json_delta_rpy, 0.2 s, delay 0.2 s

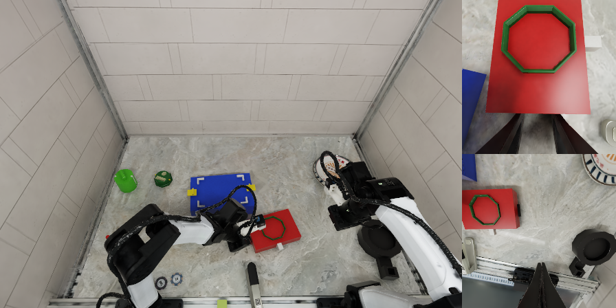R 213 -270 173, 17 4 -98, 26 -97 0, 0. L 226 0 16, 16 -56 -82, -96 -27 0, 40. Camera -122 66 886, 65 -1 -76, -1 -100 1

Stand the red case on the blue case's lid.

{"left": {"position": {"x": -0.2, "y": 0.4, "z": 0.0}, "grip": 0.32}}
